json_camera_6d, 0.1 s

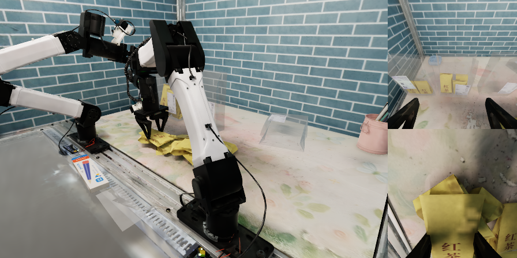R -137 14 798, 6 92 38, 68 -32 66, 51. L -226 -280 894, 65 -2 76, 73 26 -63, 88. Camera 377, 0 -92 -39
{"right": {"position": [-0.137, 0.014, 0.798], "rotation": [-0.733, -0.216, 0.645, 0.678, -0.315, 0.664], "gripper": 0.051}, "left": {"position": [-0.226, -0.280, 0.894], "rotation": [0.182, -0.965, -0.189, 0.735, 0.261, -0.626], "gripper": 0.088}}

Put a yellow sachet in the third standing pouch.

{"right": {"position": [-0.137, 0.011, 0.796], "rotation": [-0.728, -0.219, 0.649, 0.683, -0.314, 0.660], "gripper": 0.039}, "left": {"position": [-0.226, -0.280, 0.894], "rotation": [0.183, -0.965, -0.189, 0.736, 0.262, -0.624], "gripper": 0.089}}
